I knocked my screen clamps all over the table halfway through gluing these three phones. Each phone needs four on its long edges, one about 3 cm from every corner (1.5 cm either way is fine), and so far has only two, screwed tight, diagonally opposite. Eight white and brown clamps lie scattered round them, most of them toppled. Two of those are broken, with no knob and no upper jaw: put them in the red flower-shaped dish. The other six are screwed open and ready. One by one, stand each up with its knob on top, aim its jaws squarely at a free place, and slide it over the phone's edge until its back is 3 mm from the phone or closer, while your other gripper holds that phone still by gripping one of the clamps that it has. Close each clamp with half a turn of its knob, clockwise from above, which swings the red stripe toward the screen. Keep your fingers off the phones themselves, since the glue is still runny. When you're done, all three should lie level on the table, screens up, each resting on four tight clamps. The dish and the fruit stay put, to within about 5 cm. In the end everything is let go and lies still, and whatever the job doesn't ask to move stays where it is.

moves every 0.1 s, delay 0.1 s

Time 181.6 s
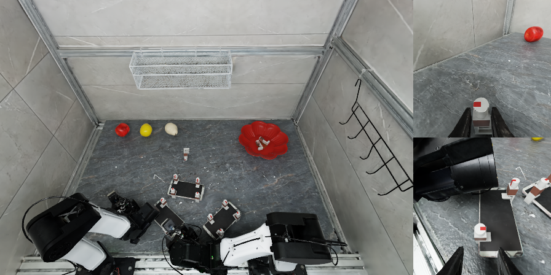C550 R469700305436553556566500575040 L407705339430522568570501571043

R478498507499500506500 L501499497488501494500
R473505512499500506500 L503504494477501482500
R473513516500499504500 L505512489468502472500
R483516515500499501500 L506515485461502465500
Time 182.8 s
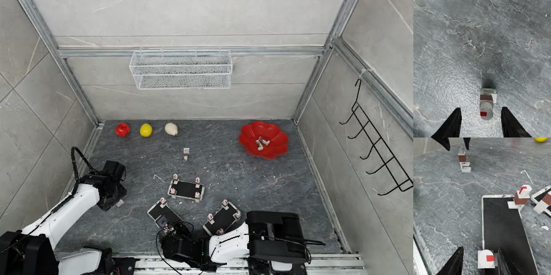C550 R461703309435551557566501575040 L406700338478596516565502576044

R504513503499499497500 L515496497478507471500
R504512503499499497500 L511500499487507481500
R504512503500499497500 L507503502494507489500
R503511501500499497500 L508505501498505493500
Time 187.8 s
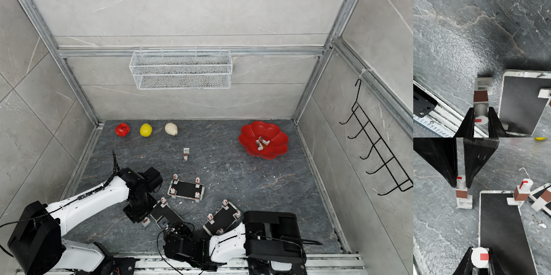C550 R463706310436552557566497575018 L442701319493599491566512574014

R498497500 L499499498
R498497500
R498497500
R498497500
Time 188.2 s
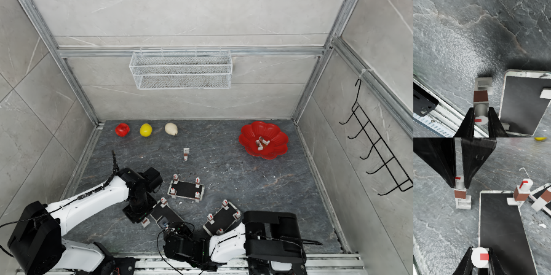C550 R463706310436552557566497575018 L441701319493599490565512575014

R498497500
R498497500
R498497500
R498497500
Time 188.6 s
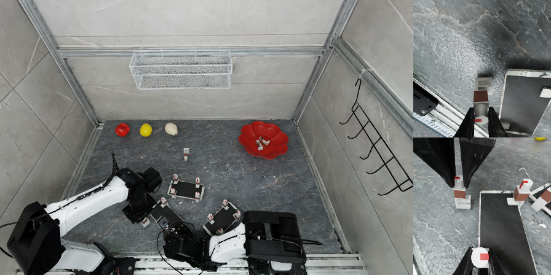C550 R463706310436551557566498575018 L441701319493599490565512575014

R498497500 L503501504501500499490
R498497500 L505502507503500498490
R498497500 L507502511505501497490
R499498500 L508502514506501496490
R499498500 L509502515507501496490
R499498500 L509501516507502496490
R499498500 L509501516507502497490
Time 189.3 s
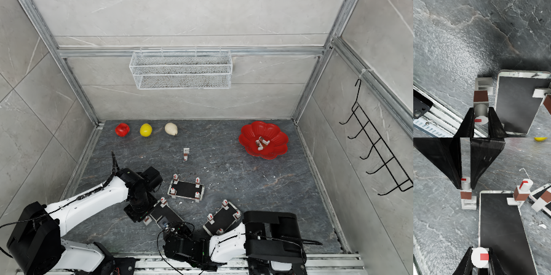C550 R463706310436551557566498575018 L443702321496600494565507575014

L509500517507502497490
L508500516507502497490
L508500517508501497490
L507500515507501498490
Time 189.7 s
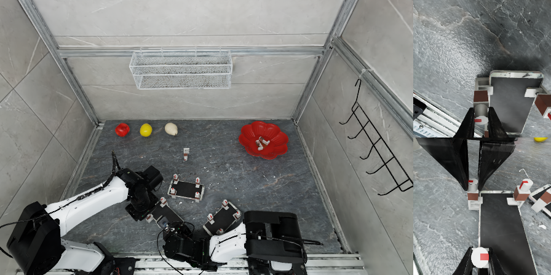C550 R462705310436551557566498575018 L444702322498600496566504575014

L506500514506501498490
L507500513506501497490
L509500512505501496490
L508500512505501496490
L508500512505501497490
L508500512505501497490
L508499512505501497490
L508500512505501497490
L507499510504501497490
L504500505
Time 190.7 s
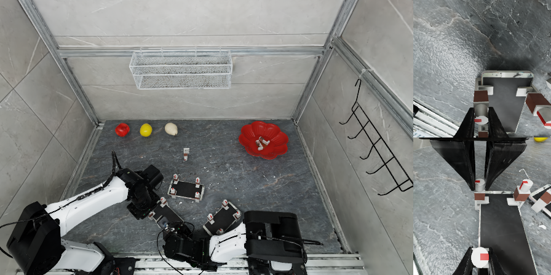C550 R462705310436551557566498575018 L446702325501600501566499575014

L501500502
hold
L500500501501516501490
L501500501501531501490
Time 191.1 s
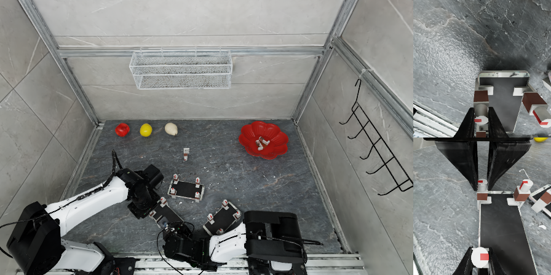C550 R462705310436551557566498575018 L446702325501600501568499573014

L500500501501549502490
L499500500501562503490
L499500500501570503490
L498500501501575503490
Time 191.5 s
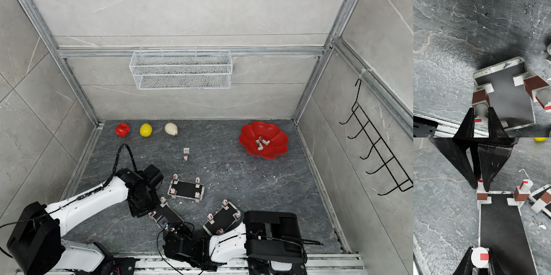C550 R462705310436551557566498575017 L446702325501600501595499531014

L498500501501577504490
L498500501501578504490
L499500501501579504490
L499500502501579503490
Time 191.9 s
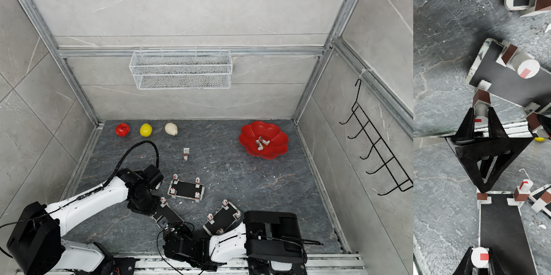C550 R462705310436551557566498575017 L446702325500600500591500459014

L499500502501569503490
L499500502501558503490
L501500502501538501490
L502500502501523500490
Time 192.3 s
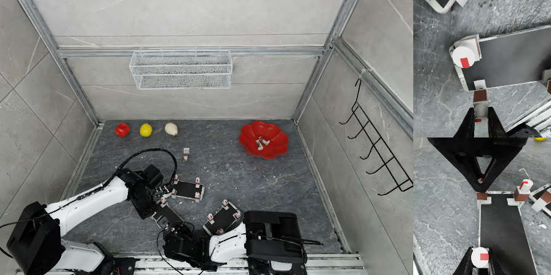C550 R462705310436551557566498575018 L446702325500600501553501415014

L502500502501512500520
L502500502501506500520
L503500502501503499516
L502500501
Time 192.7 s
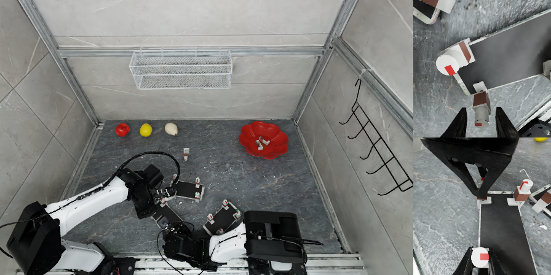C550 R462705310435550557566499575018 L446702326500600502545502411032

R501502500
R502502500
R502502500 L501499499499478499500
R502502500 L501498499499455498500
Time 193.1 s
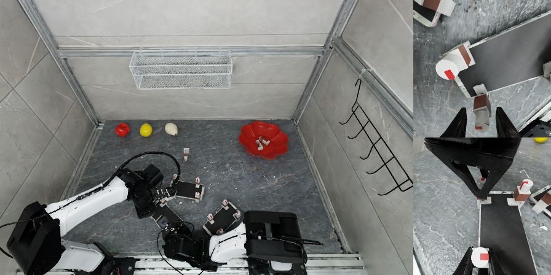C550 R462705310435550557566499575018 L446702326500600502546502411032

R502502500 L501498499499436497500
R501502500 L501498499498426497500
R501502500 L501498499498421497500
R501502500 L501499498498418497500
